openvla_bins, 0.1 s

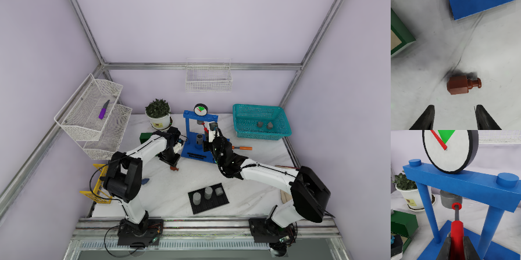R 60 15 796, -29 -60 74, 96 -22 20, 14. L -133 183 884, 2 61 80, 87 39 -32, 45. Camera 869, 0 -63 -77

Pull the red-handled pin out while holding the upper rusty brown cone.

128 128 128 128 128 128 0 128 128 128 127 104 96 127
